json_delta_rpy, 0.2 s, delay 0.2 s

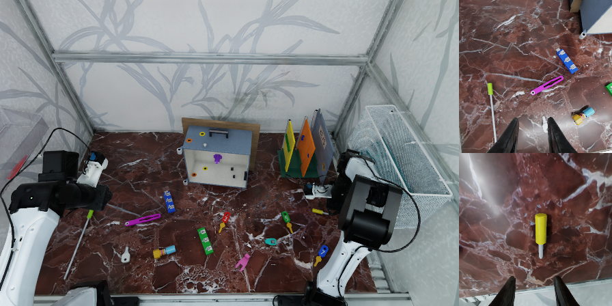R 311 -434 61, -5 -3 -100, 95 -30 -4, 37. L 255 305 239, 53 -9 -85, -18 -98 -1, 31. Camera -151 -43 902, 65 -2 -76, -1 -100 2

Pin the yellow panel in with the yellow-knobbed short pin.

{"right": {"position": {"x": -0.4, "y": -0.3, "z": -0.1}, "rotation": {"roll": 0.3, "pitch": 0.2, "yaw": -0.1}}}
